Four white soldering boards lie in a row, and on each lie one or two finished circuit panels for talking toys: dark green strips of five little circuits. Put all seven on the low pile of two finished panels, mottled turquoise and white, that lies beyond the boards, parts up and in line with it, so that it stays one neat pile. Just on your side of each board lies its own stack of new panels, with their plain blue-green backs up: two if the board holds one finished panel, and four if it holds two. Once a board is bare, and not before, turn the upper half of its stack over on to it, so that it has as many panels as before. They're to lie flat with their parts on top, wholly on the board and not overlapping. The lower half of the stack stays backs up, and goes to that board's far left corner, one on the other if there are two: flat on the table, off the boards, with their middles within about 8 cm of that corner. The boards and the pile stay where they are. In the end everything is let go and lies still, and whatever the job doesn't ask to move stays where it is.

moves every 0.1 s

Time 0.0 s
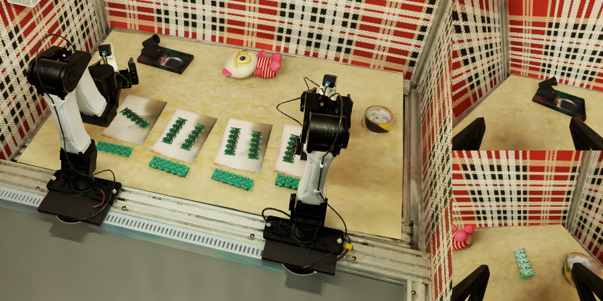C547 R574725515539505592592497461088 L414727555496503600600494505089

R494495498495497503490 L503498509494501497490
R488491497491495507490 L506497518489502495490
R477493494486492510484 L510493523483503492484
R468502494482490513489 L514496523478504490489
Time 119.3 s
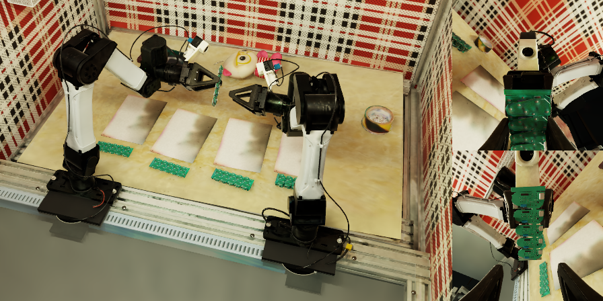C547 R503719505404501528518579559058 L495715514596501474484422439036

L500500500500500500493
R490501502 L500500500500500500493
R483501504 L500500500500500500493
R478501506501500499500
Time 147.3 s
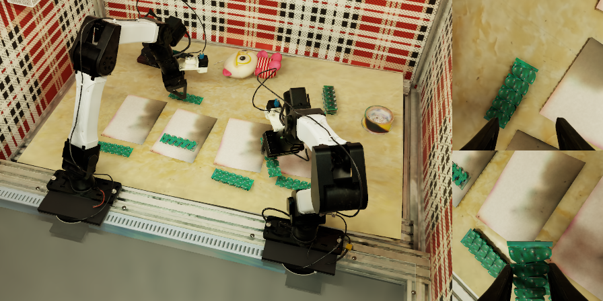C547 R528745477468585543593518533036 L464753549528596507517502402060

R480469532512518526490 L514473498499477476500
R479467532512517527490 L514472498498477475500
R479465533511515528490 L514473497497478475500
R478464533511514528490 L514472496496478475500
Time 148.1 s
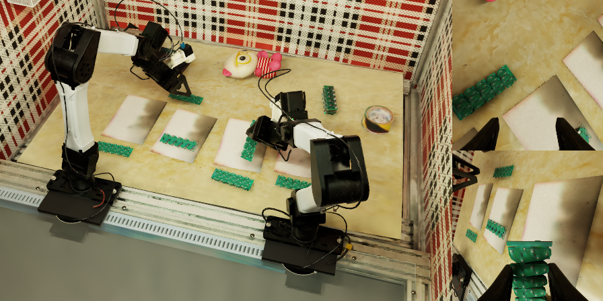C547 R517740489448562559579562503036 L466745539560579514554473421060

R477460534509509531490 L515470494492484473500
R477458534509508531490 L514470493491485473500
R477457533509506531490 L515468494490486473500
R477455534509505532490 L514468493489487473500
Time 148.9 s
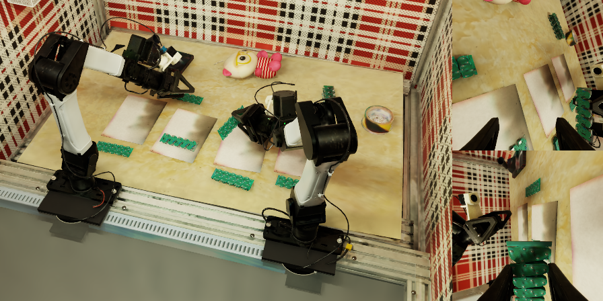C547 R505738503430536562535593486036 L471738529584553513552429453060

R475448532508498531490 L513466489486496474500
R475445533508497531490 L513466488485497474500
R475443532509496530490 L514465487484499475500
R477446529509495528490 L513465485484500475500
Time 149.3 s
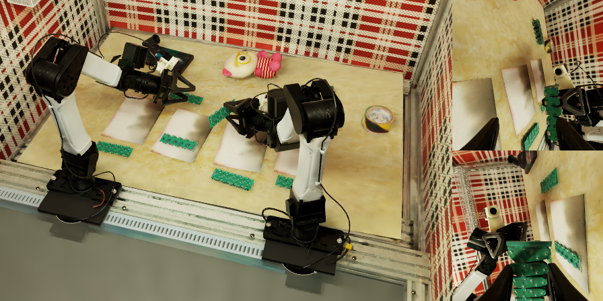C547 R498735510423521560510597479036 L473734523592537508538412473060

R484451521510496521490 L514465483484503476500
R491455514512497514490 L515465482484505477500
R495458509513499508490 L512469488490505483500
R497463509513500505490 L513473488491506485500
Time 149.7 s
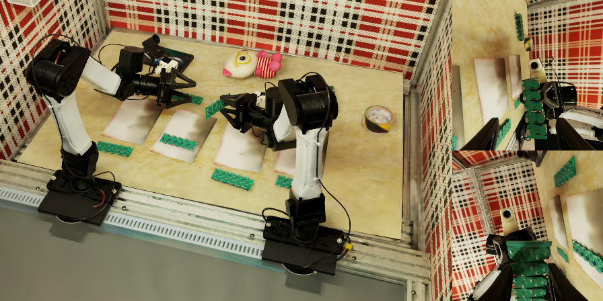C547 R496732513419512558499598478036 L476728519598522502522403489060

R498467509512500504490 L512479488491506488500
R498468509512500504490 L511484487490506489500
R498471507511500503490 L509486489492505491500
R499480504508500502490 L509486491494505492500
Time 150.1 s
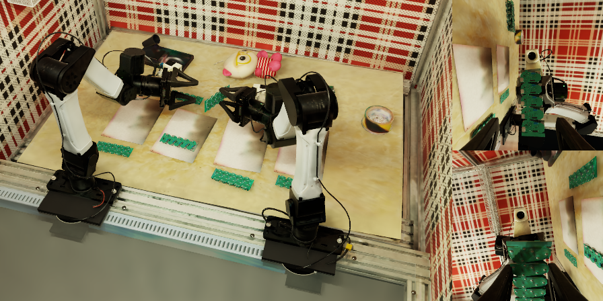C547 R495726515419505558496599486036 L478726516599514496514401501060

R500489501504500501490 L509488492495505493500
R500494500 L510490492495505493500
R500496500 L510491492495505493500
R500498500 L509491492497505494500
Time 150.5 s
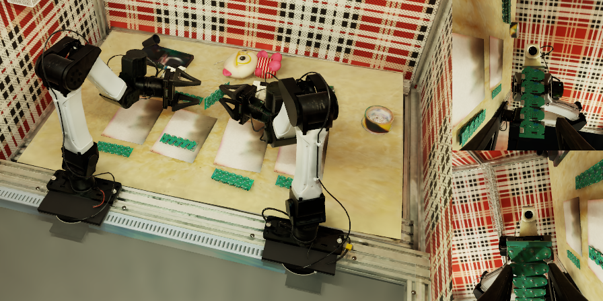C547 R495724515419503559496599488036 L481725514599509491510401509060

L506490494499504495500
L504490496502502496500
L503491497503502496500
L502493498503501497500
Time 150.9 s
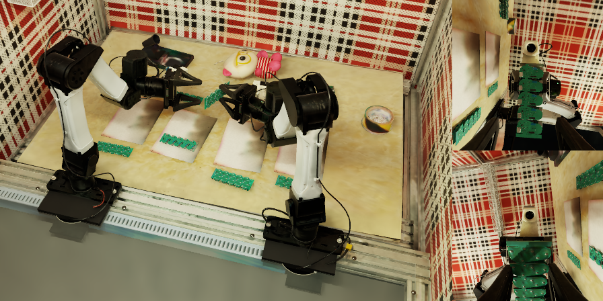C547 R495724515419503559495599489036 L481724513599507490509401512060

L502494498503501497500
L502495498503501497500
L502496498503501498500
L502498498
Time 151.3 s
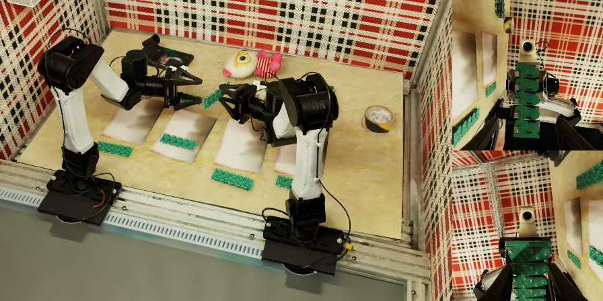C547 R495724515419503559495599489036 L482723513599506489507401510060

hold
hold
hold
hold
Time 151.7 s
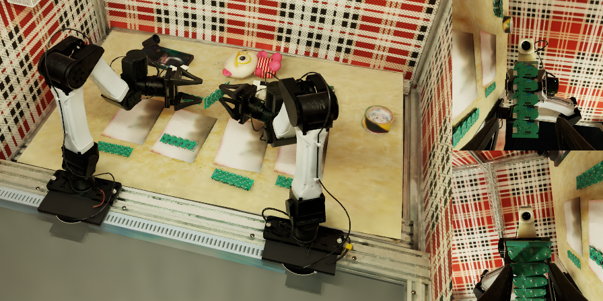C547 R495724515419503559495599489036 L482722513599505489506401509060

hold
L505501493
L510501487
L513501484
L509497492
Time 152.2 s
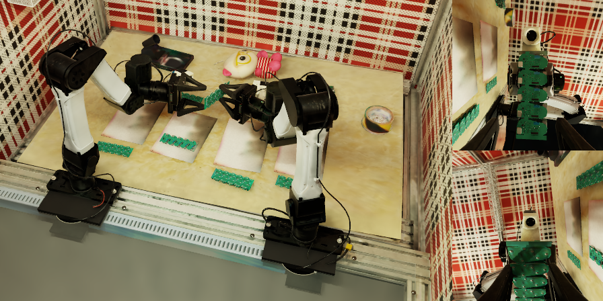C547 R495724515419503559495599489036 L485724507599506485508401510060

L507494498502497499500
L507493500502496499500
L508493499502497499500
L508493498501497499500
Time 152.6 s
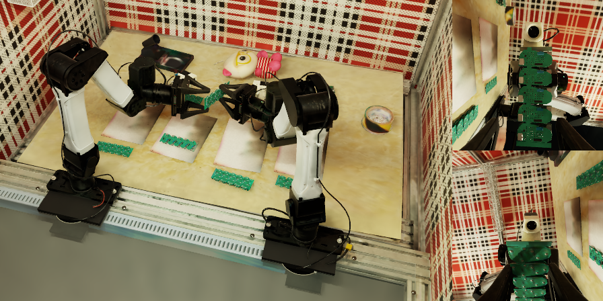C547 R495724515419503559495599489036 L487725505599507486508401510060

L506492500501497499500
L506492500501497498500
L507492499502497498500
L506492500502497498500
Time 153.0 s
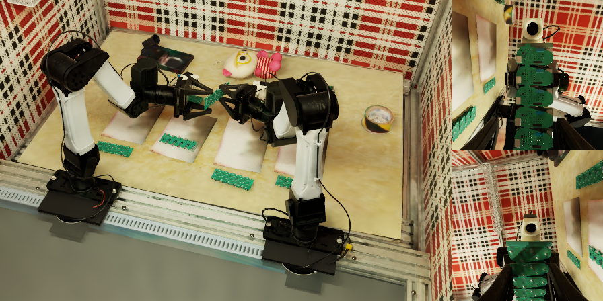C547 R495724515419503559496599488036 L490724504599507486508401509060

L503494502501497499500
L501494504501497499500
L500494504
L500494504
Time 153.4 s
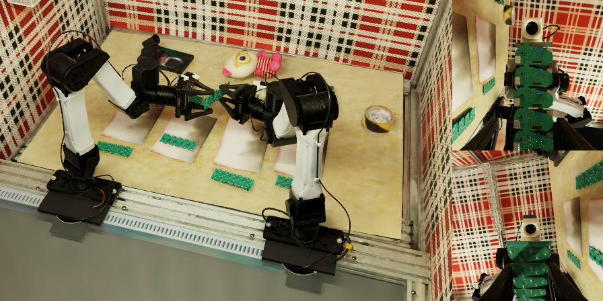C547 R495724515419503559496599488036 L490724504599507487508401509060

L500494503
L500494503
L500495502
L500497501
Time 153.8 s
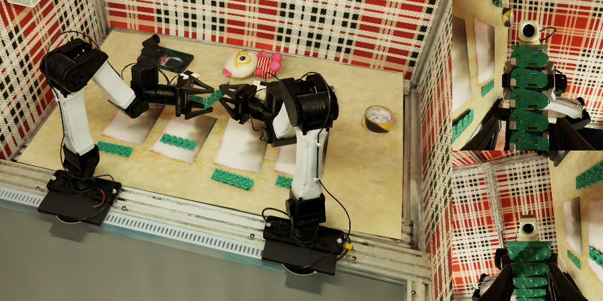C547 R495724515419503559496599488036 L490723504599506488507401509060

hold
hold
hold
L500499500501500500490
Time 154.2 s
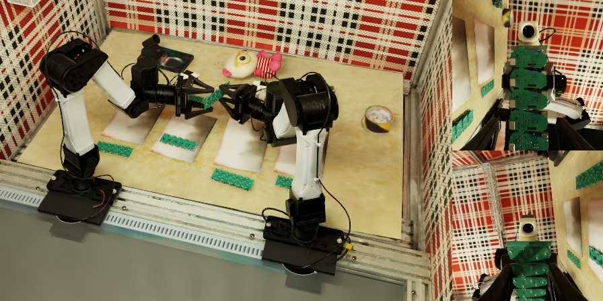C547 R495724515419503559496599488036 L490723504599506489507401509060

L500499500501500500490
L500499500500500500488
L500501500500500500493
L500501500500500500491
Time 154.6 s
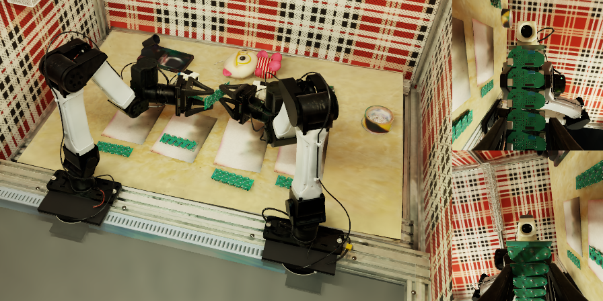C547 R495724515419503559496599488036 L490723504599506489507401508043

L500501500500500500495
L500501500500500500493
L500501500500501500495
L500500500500501500491
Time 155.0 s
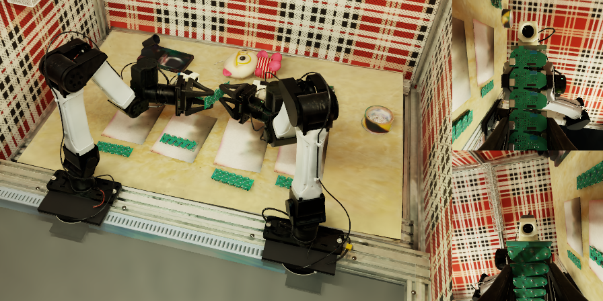C547 R495723515419503559495599489036 L490723504599506489507401509037

L500500500500501500492
L501500499500501500493
hold
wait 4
R500501500500500500523
